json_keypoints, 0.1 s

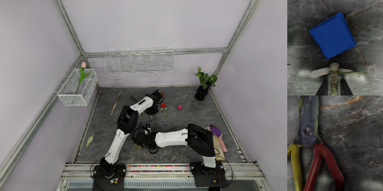R 185 57 19, 47 9 -88, 5 -100 -7, 13. L 413 14 16, 16 1 -99, 7 -100 0, 18. Camera -131 63 880, 66 1 -75, -3 -100 -4
{"right": {"points": [129.2, 46.4, 124.2, 184.4, 73.7, 19.9, 186.2, 41.0, 17.5]}, "left": {"points": [393.0, 12.5, 134.9, 414.1, -5.1, 16.5, 411.3, 32.7, 16.5]}}

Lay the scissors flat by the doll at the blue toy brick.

{"right": {"points": [129.2, 46.4, 124.2, 184.8, 67.3, 19.5, 185.9, 47.4, 18.0]}, "left": {"points": [393.1, 13.0, 134.6, 414.6, -11.4, 16.3, 410.7, 39.6, 16.2]}}
